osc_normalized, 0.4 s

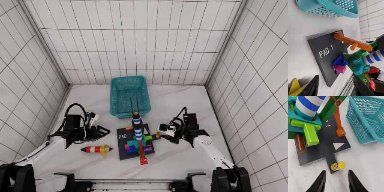R 257 -167 123, 35 72 -60, 93 -21 29, 37. L 251 150 126, 30 -80 -52, -16 -58 80, 55. Camera -123 -60 886, 65 0 -76, 0 -100 0

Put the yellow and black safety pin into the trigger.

[0.043, -0.007, 0.022, -0.141, 0.321, -0.278, 0.19, 0.001, 0.163, -0.024, 0.054, 0.321, 0.304, -0.18]
